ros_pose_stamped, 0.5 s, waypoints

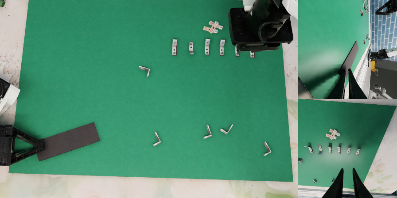R 370 -257 73, 2 0 -100, 3 -100 0, 21. L 197 132 19, 8 -85 -52, -19 -53 83, 6. Camera 1 -3 854, 32 -8 -94, -4 -100 7
right_pose: {position: {x: 0.3697, y: -0.2569, z: 0.0728}, orientation: {x: -1.000, y: -0.015, z: -0.008, w: 0.002}}
right_gripper: {position: 0.0206}
left_pose: {position: {x: 0.1974, y: 0.1323, z: 0.0186}, orientation: {x: 0.869, y: -0.061, z: 0.082, w: 0.483}}
left_gripper: {position: 0.0061}

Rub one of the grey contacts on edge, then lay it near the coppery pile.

right_pose: {position: {x: 0.2146, y: -0.0888, z: 0.0490}, orientation: {x: -0.982, y: -0.188, z: 0.006, w: -0.002}}
right_gripper: {position: 0.0233}
left_pose: {position: {x: 0.1926, y: 0.1332, z: 0.0146}, orientation: {x: 0.874, y: -0.056, z: 0.071, w: 0.478}}
left_gripper: {position: 0.0072}
